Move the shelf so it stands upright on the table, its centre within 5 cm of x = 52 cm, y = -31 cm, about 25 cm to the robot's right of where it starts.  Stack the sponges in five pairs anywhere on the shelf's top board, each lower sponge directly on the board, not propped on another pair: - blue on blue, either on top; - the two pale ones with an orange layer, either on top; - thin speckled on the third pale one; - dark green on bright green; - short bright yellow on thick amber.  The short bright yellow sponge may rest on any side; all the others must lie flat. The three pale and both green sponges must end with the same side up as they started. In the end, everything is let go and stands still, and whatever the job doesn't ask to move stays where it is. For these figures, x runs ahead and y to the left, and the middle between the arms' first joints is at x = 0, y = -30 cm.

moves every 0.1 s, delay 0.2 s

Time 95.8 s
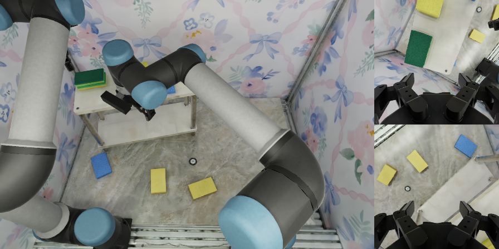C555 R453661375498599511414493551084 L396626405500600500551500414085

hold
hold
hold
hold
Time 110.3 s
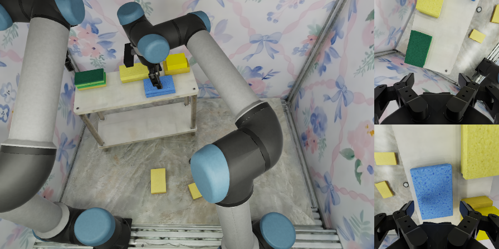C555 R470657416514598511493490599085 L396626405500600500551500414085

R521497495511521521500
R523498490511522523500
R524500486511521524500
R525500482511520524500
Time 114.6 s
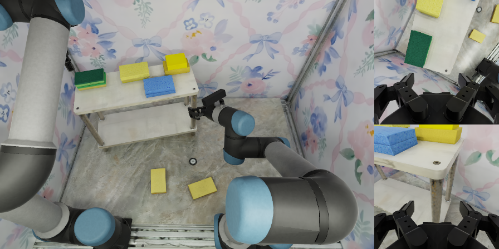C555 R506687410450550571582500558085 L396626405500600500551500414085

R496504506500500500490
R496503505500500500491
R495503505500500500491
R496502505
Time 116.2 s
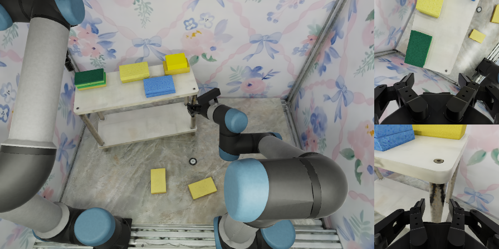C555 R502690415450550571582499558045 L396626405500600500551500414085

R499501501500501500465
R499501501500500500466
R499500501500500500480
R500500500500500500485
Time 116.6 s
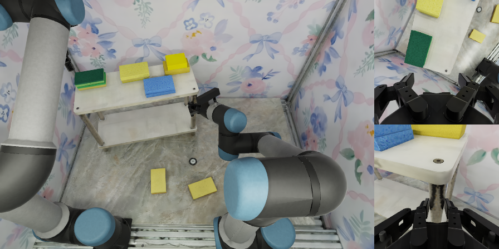C555 R501691416451550571582500557027 L396626405500600500551500414085

R500500500500500500485
R500497500500500500485
R500494500
R500494500
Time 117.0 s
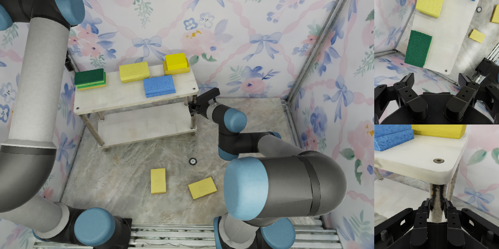C555 R501691416451550571582500557025 L396626405500600500551500414085

R500494501
R500495501
R500494501
R500494501
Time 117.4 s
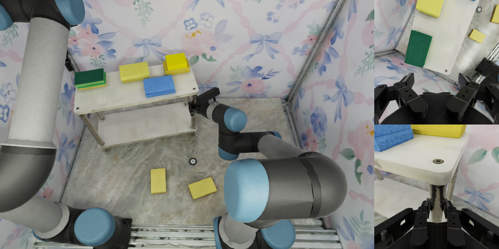C555 R501691416451551570582500557024 L396626405500600500551500414085

R500495501
R500496501
R500496501
R500497500
R500498500
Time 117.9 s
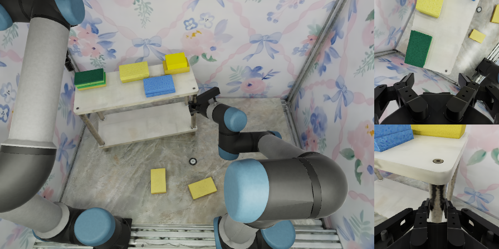C555 R501690416451551571582500557024 L396626405500600500551500414085

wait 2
R501499500
R503498500
R509498500
R514499499
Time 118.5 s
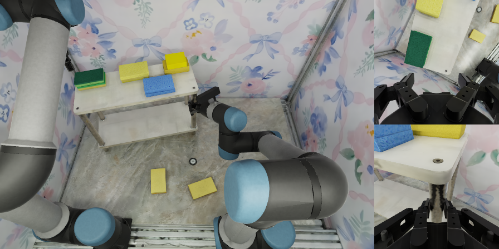C555 R502689416451550571582500557024 L396626405500600500551500414085

R517501499500499501490
R515501499
R515502499
R515501498
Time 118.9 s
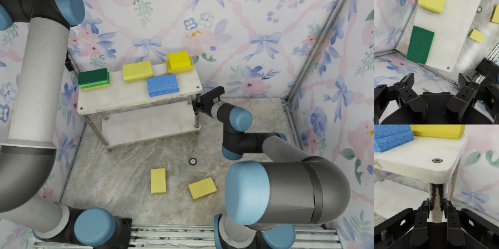C555 R506688416450550571582500558024 L396626405500600500551500414085

R516502498
R514502499
R514502499
R515502498
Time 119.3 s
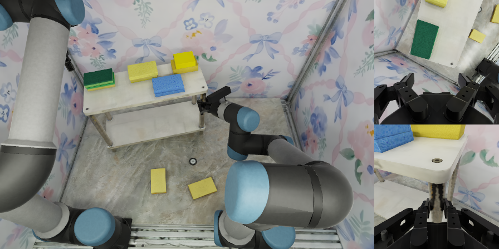C555 R512688416450549571582500558024 L396626405500600500551500414085

R516502498
R514503498
R514502499
R515502498
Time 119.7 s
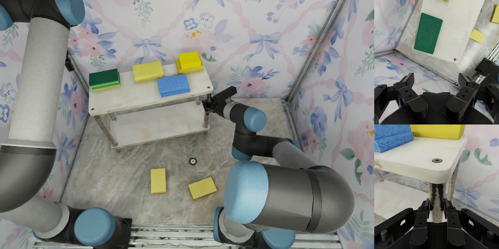C555 R517688415450549571582500558024 L396626405500600500551500414085

R516502498
R514503498
R513503499
R514502499
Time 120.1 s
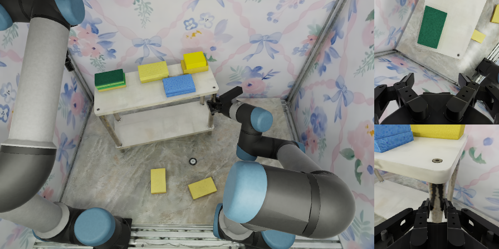C555 R523688415450549571582500558024 L396626405500600500551500414085

R516502498
R514502498499499500490
R514503498
R514502498
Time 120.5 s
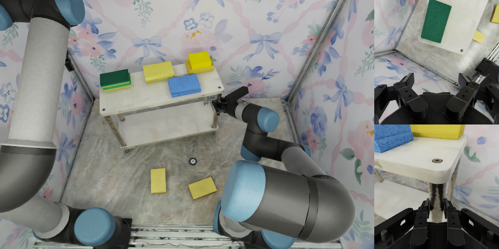C555 R528688415450549571582500558024 L396626405500600500551500414085

R516502498
R513502499
R513502499
R514502499
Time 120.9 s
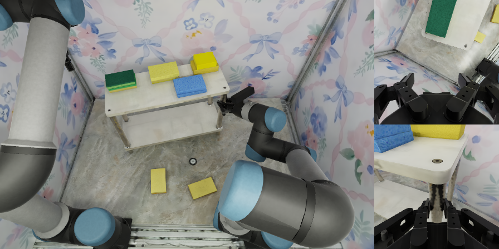C555 R534688415450550571581500558024 L396626405500600500551500414085

R516502498
R514502498
R513502498
R514502498
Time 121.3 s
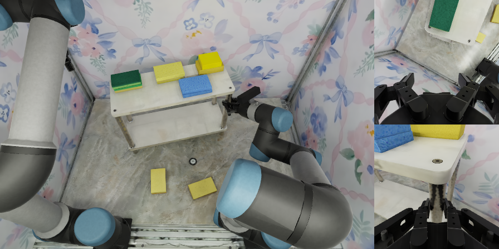C555 R539688415450550571581500558024 L396626405500600500551500414085

R515502499
R513502499
R513502499
R514501498500499500490
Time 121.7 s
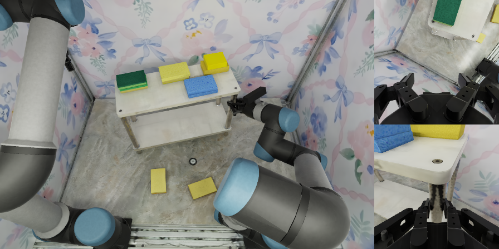C555 R544689414450550571581500558024 L396626405500600500551500414085

R516501499
R514501499
R512501500
R511500499
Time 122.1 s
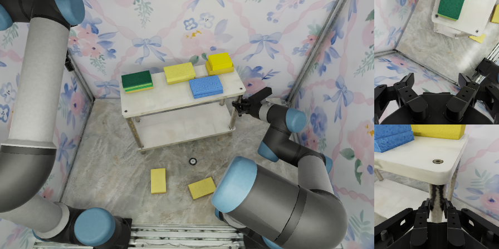C555 R549689414449550570581499559024 L396626405500600500551500414085

R510500500
R509500500
R506500500
R505500500
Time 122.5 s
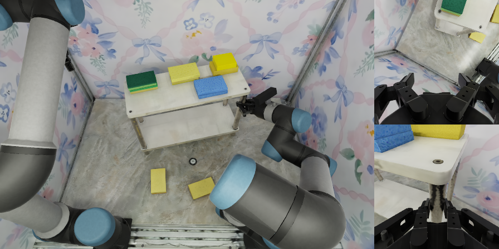C555 R554689414449550570581499559024 L396626405500600500551500414085

R503501500
R501502500
R500503500500499501526
R499505500499499501526
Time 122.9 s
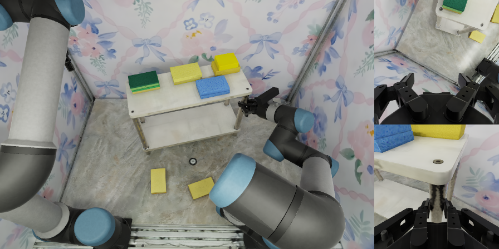C555 R556689414449550570581499559024 L396626405500600500551500414085

R499504500499499501525
R499504499499500501517
R499504499499500501505
R499505499
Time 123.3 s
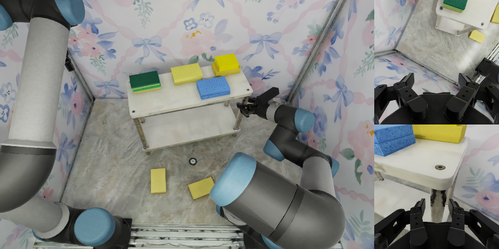C555 R556689414449550570580499559047 L396626405500600500551500414085

R502502495498500501535
R505499490498500501535
R508495488499500501535
R506497490499500501523
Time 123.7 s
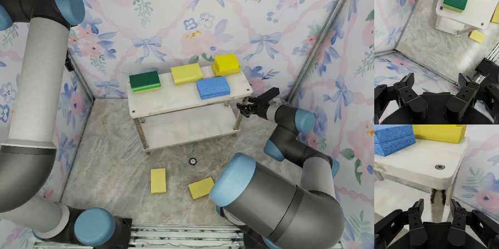C555 R556689413449550570580499559056 L396626405500600500551500414085

R506497490499500501511
R506496490
R507493489
R506495491
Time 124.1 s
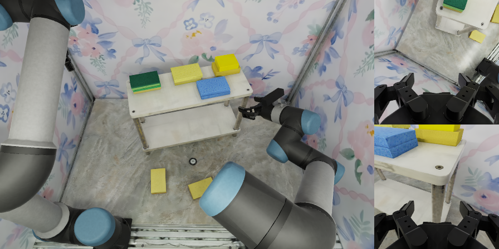C555 R559686410449550570580499559085 L396626405500600500551500414085

R505494491
R506493491
R506490490
R505492492
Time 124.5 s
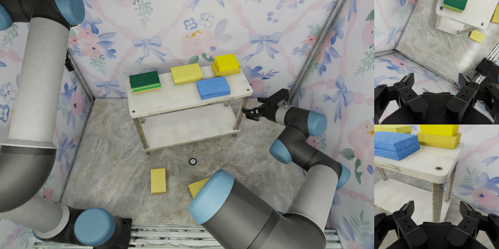C555 R561683406449550570580499559085 L396626405500600500551500414085

R504491494
R503490495
R503487495
R502490496
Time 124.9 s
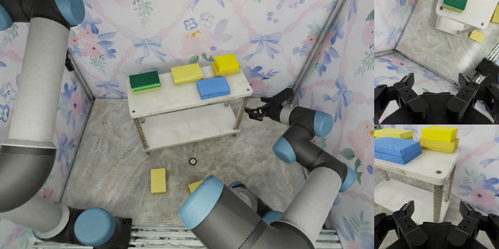C555 R563679404449550570580499559085 L396626405500600500551500414085

R502496498
hold
R500502500
R499502500
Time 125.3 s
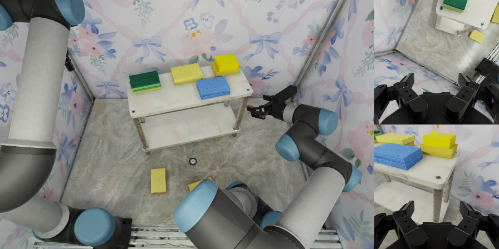C555 R564675402449550570580499559085 L396626405500600500551500414085

R499503500
R499503499
R500502499
hold
hold
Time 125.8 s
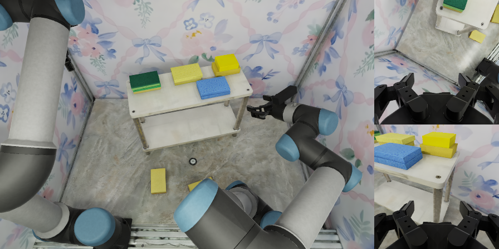C555 R564676402449550570580500559085 L396626405500600500551500414085

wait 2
R474517484497495497500
R424557443490484488500
R390593401485474480500
R424569423489480485500
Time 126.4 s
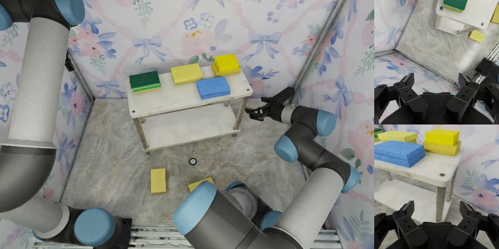C555 R558680399447553566578500562085 L396626405500600500551500414085

R456547445493486490500
R485518479497494496500
R488514483498496497500
hold
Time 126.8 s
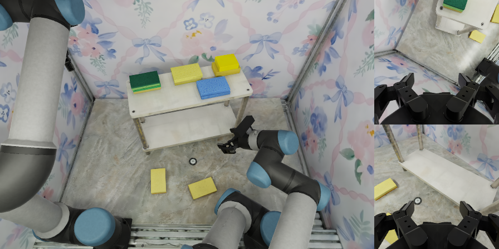C555 R532703374444570545561497579085 L396626405500600500551500414085

hold
hold
hold
R499502498500498498500
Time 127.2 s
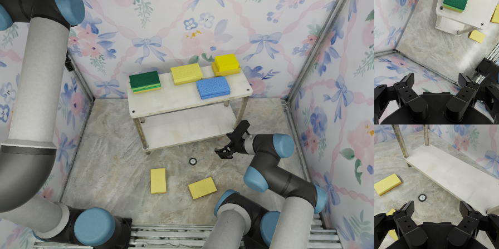C555 R530705371444571544560498580085 L396626405500600500551500414085

R494509494498495496500
R488518486496489492500
R483527479493484488500
R480534472492479484500
R480538467492476481500
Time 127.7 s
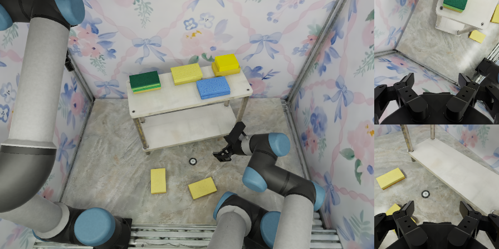C555 R528709368446576537553497585085 L396626405500600500551500414085

R481540464493472478500
R484539464495470477500
R487538466496470476500
R490534468498471477500
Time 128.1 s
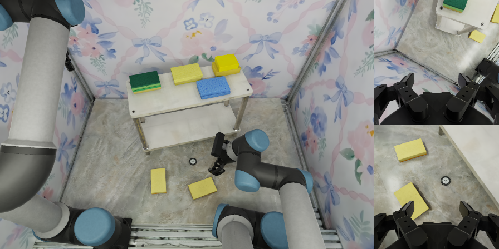C555 R520723356459590513522497597085 L396626405500600500551500414085

R492530472500472477500
R494525477502474480500
R496520483502478483500
R497514488502483488500
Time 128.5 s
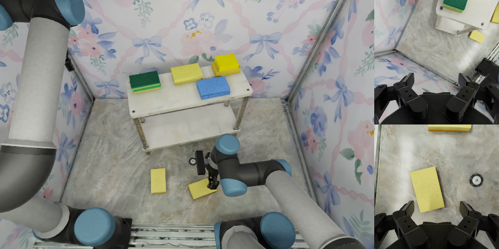C555 R517736344485599499485498599085 L396626405500600500551500414085

R498508493501489492500
R499503498501495497500
hold
hold
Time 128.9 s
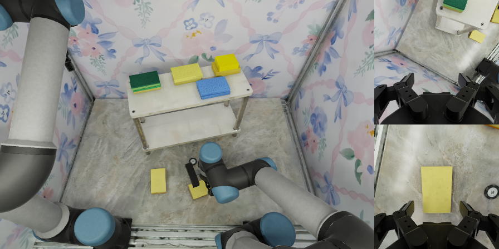C555 R516741340500600500465500594085 L396626405500600500551500414085

hold
hold
R498504500
R497509499
R496512498
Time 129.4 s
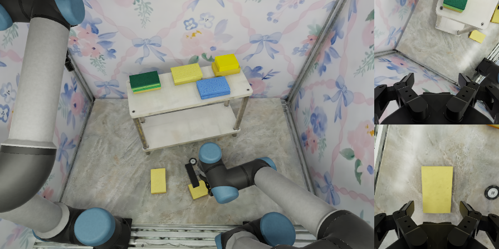C555 R516741340500600500465500594085 L396626405500600500551500414085

R496513498
R496513498
R496513497
R497512497
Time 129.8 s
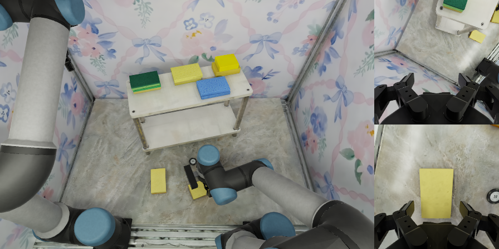C555 R514745340500600500465500594085 L396626405500600500551500414085

R497512497
R498509498
R498508498
R498508498
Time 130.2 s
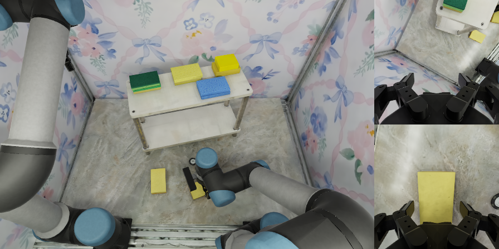C555 R513749339500600500465500594085 L396626405500600500551500414085

R498508498
R498506498
R499505498
R499505498500500500460
